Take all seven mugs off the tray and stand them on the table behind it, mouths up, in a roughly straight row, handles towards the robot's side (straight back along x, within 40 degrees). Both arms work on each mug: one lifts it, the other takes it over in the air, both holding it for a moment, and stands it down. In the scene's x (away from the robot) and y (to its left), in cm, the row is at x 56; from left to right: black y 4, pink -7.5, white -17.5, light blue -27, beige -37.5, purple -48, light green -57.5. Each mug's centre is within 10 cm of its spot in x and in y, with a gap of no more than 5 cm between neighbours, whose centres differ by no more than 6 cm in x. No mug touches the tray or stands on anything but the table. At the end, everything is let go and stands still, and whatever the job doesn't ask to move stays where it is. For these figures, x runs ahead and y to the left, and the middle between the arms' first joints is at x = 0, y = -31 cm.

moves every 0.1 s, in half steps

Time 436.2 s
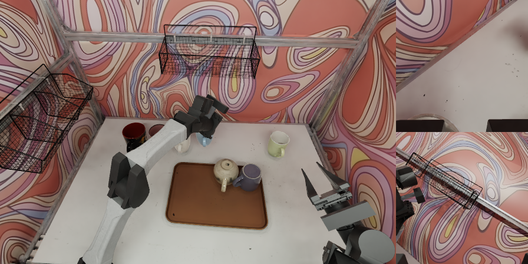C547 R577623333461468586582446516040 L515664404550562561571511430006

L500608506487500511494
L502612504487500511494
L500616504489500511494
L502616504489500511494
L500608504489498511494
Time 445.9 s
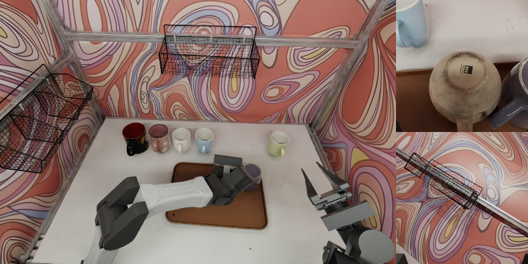C547 R577623333461468586582446516040 L525684353513563577599500484040

L509542513494506504500
L509542515494506504500
L507544518494506504500
L507538516494506504500
L509534515494506502500
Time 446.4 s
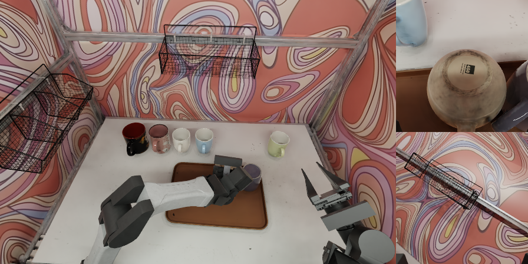C547 R577623333461468586582446516040 L525687355512563577599501484040

L511534515494508502500
L511532513494508502500
L511528509494506502500
L510524507494506502500
L510522505494506500500
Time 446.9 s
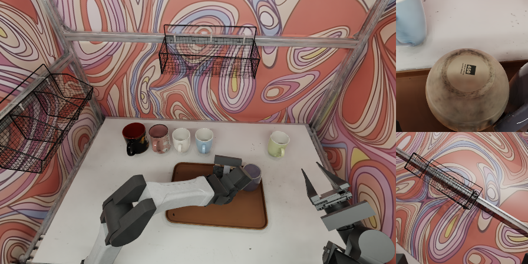C547 R577623333461468586582446516040 L525689356512563577599501483040

L510522505494506500500
L510522505496506500500
L508518505496506500500
L508508505
L506500504
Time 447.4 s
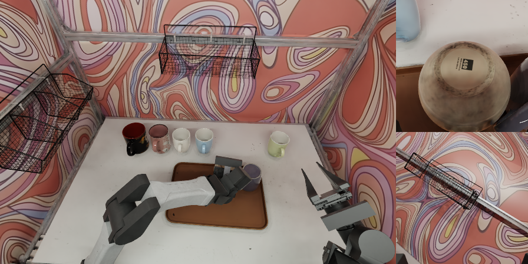C547 R577623333461468586582446516040 L525692356513565574598502481040

L506494504
L502496502
hold
hold
hold
